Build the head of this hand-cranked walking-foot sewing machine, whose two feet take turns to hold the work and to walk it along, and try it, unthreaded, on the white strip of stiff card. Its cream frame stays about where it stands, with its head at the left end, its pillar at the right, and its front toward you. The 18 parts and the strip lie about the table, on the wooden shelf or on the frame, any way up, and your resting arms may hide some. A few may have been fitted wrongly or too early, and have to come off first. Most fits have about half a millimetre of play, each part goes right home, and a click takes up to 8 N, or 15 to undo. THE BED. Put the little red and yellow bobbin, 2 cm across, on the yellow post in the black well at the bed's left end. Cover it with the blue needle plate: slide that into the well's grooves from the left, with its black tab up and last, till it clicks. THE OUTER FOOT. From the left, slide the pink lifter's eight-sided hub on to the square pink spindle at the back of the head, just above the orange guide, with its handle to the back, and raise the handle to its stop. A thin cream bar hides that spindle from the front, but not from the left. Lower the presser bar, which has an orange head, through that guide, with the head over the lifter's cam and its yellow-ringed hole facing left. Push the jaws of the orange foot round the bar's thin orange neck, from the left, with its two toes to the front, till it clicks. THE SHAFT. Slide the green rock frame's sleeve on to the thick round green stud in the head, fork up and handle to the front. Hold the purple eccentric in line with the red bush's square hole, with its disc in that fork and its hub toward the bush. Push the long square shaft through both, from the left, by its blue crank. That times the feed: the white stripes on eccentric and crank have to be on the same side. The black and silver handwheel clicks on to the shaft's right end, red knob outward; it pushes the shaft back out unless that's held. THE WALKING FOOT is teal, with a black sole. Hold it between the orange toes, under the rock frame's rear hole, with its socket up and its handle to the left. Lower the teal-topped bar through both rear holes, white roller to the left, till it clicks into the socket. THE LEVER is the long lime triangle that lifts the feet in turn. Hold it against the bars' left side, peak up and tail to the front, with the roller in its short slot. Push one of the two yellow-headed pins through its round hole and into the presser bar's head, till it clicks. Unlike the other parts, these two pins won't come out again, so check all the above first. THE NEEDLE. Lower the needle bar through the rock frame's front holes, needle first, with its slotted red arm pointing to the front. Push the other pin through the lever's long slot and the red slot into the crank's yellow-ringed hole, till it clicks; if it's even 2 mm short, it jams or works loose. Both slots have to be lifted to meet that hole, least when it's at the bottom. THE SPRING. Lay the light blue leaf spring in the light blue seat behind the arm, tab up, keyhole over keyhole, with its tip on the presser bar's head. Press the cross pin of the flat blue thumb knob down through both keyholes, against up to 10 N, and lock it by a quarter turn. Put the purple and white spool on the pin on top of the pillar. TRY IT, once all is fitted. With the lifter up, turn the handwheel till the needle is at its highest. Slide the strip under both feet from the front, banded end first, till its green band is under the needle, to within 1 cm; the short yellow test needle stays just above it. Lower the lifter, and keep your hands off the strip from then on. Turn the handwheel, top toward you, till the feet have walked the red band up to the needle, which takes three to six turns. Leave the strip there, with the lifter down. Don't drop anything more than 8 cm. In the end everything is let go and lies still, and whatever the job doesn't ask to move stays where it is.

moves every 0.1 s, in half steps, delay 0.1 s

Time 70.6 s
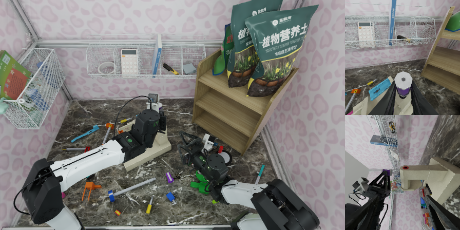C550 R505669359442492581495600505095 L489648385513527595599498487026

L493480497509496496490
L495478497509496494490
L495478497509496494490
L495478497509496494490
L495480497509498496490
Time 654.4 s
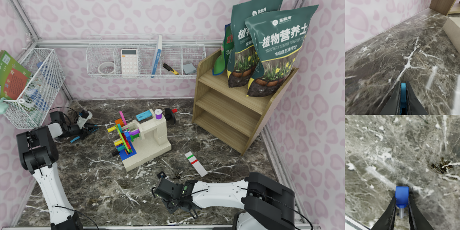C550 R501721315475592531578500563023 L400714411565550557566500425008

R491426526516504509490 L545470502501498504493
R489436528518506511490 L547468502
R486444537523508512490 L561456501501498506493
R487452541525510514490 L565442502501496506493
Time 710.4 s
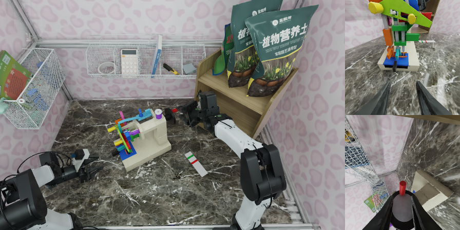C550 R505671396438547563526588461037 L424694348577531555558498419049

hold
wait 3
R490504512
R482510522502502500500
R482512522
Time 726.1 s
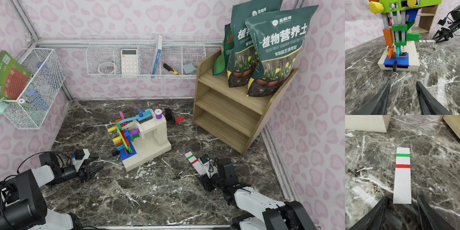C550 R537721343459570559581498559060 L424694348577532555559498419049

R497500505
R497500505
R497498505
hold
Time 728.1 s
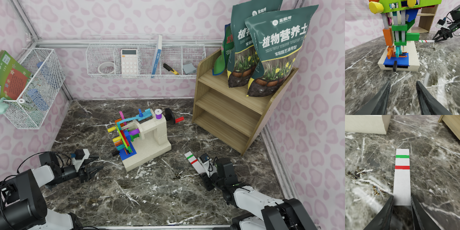C550 R536721344459569560581498558035 L424694348577532555559498419049

hold
hold
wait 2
R504502489493502497490
R510502478487502494490
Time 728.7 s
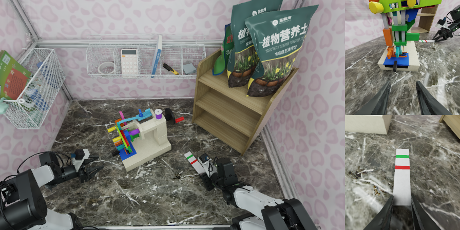C550 R536721344458569559581499559035 L424694348577532555559498419049

R512478479486508492490
R515456483488514488490
R488436500497518486490
R458422514505520485490
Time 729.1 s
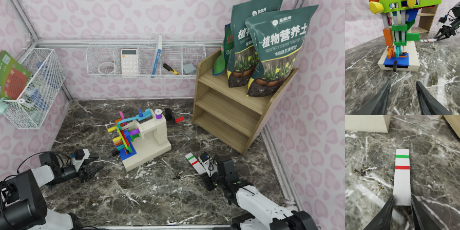C550 R537718342460573556581500558035 L424694348577532555559498419049

R440436515508520486490
R444448516508522490490
R450460517511522494490
R446462514512520498490
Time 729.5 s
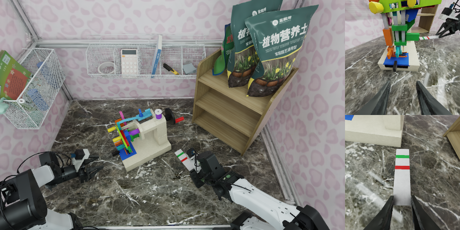C550 R524707341464575555580494560035 L424694348577532555559498419049

R435460512514516501490
R433458510515514505490
R432460504514516508490
R429462501514516508490
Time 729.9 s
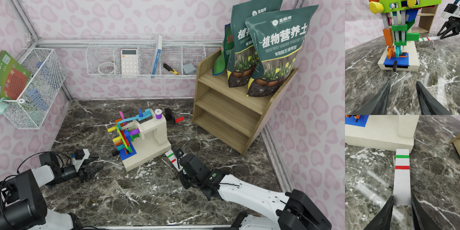C550 R514705340466576556579492560035 L424694348577532555559498419049

R431462499512516508490
R430466497512518508490
R430468493512518510490
R431472492512518510490
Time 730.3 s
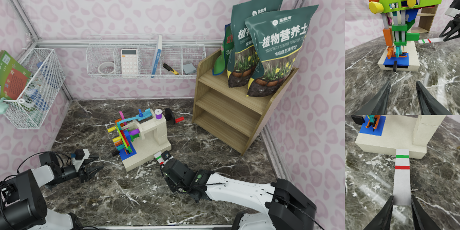C550 R499702335465575556579492560035 L424694348577532555559498419049

R431476492512518512490
R428478493513518514490
R441478499513518514490
R441482499511516516490
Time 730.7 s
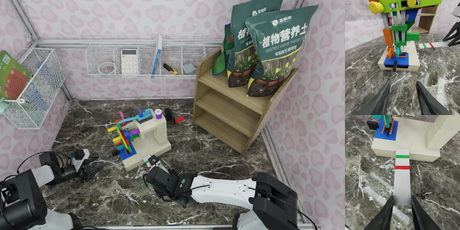C550 R489702331465575556580493560035 L424694348577532555559498419049

R439484501513516518490
R437486499513514518490
R437484499514514520490
R445482508514514522490
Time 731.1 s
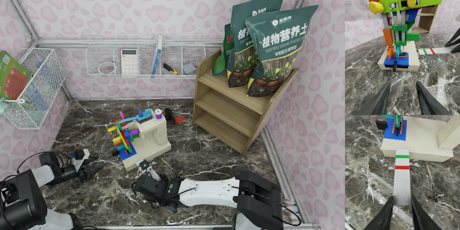C550 R479705327464574556581494559035 L424694348577532555559498419049

R448480514514514522490
R461476517514512520490
R466478523513510518490
R468480526513510516490
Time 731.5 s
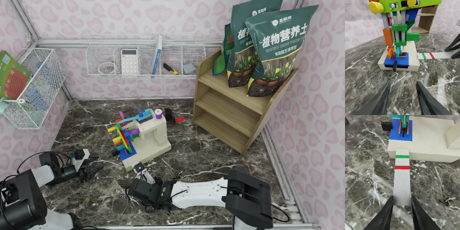C550 R474707326463573557582497558035 L424694348577532555559498419049

R468484526513510514490
R474482525513510514490
R480480526512510512490
R485484527512510510490
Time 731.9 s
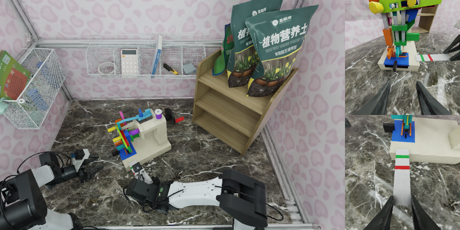C550 R472708327462572557582498557035 L424694348577532555559498419049

R485488529512510510490
R485492531512510508490
R489492530510510508490
R493490526509508506490
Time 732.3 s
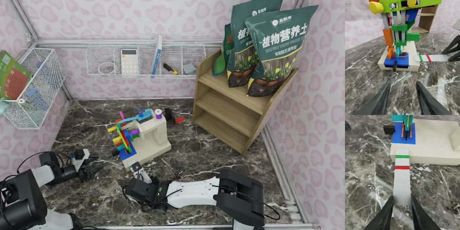C550 R470709328461571558582499557035 L424694348577532555559498419049

R496490521509508504490
R495490517509506504490
R495490517509506504490
R497490517509506504490
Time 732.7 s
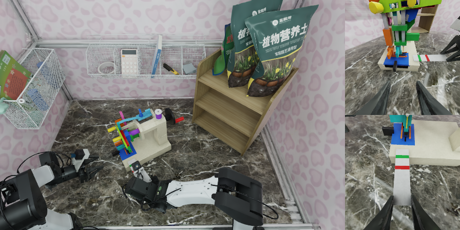C550 R470709329461571559583499556035 L424694348577532555559498419049

R497490515509506504490
R498488513507506505490
R498488511507504503490
R499490506505504503490
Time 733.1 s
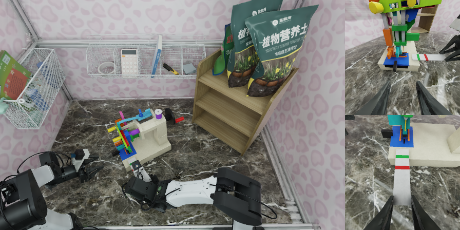C550 R469709331462569561584498555035 L424694348577532555559498419049

R499494504
R498496500
hold
hold
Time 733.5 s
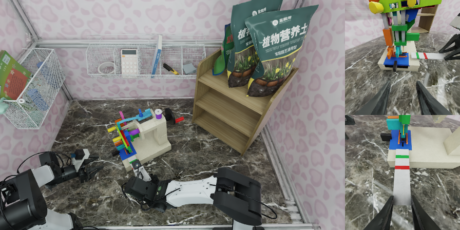C550 R469708332462568563584498554035 L424694348577532555559498419049

hold
R496502503
R491504508498498502490
R490506510
R490508512
R492512510
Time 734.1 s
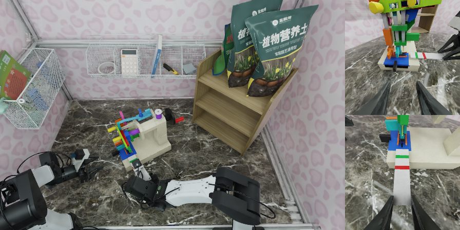C550 R469708333462567563585498553035 L424694348577532555559498419049

R491510506
R490506502
R491506498
R493504495
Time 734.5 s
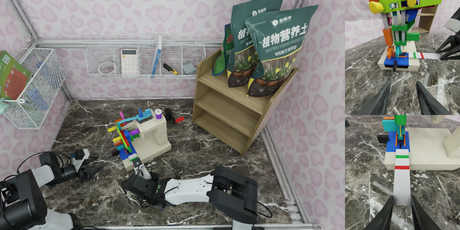C550 R469709335462567564585498552035 L424694348577532555559498419049

R493506495
R493506495
R495504497
R496504499
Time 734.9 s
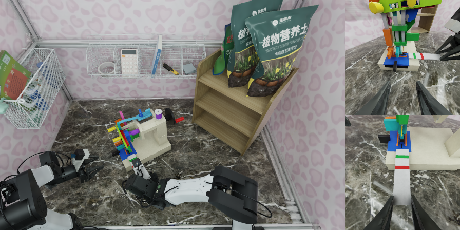C550 R468710334461567563585498553035 L424694348577532555559498419049

R498500498
hold
hold
hold
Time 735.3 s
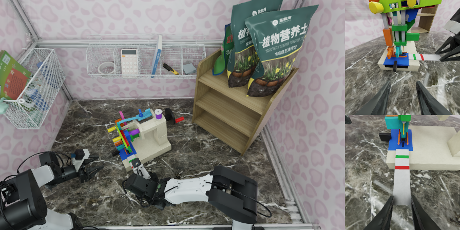C550 R468710334461568562584499554035 L424694348577532555559498419049

R497498507
R494498511
R494500513
R494502513500502500490
R494504513
R496502511
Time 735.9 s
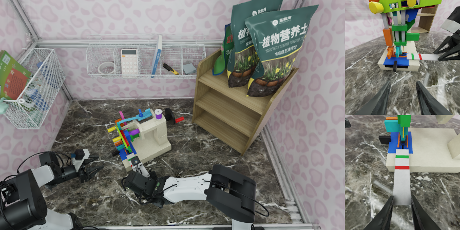C550 R467710336461567562584499554035 L424694348577532555559498419049

R496502513
R494500513
R494502511
R494502511
